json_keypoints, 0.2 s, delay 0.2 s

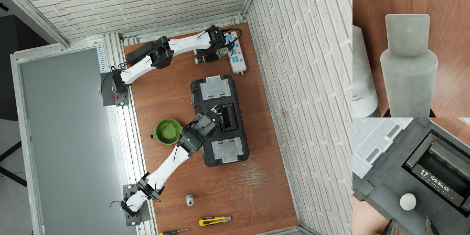R 411 54 229, 41 36 -84, 66 -75 -1, 33. L 477 399 46, -1 0 -100, 13 -99 0, 31. Camera 260 -65 1332, 1 13 -99, 99 -12 -1
{"right": {"points": [361.7, 10.3, 329.4, 393.2, 73.8, 228.9, 428.1, 33.7, 228.6]}, "left": {"points": [478.9, 399.4, 165.8, 480.8, 373.8, 45.8, 474.0, 424.5, 45.8]}}

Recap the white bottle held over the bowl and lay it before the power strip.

{"right": {"points": [361.7, 10.3, 328.8, 393.0, 73.7, 228.3, 428.0, 33.5, 228.0]}, "left": {"points": [485.9, 400.3, 148.6, 486.1, 389.9, 28.6, 483.5, 409.8, 28.5]}}
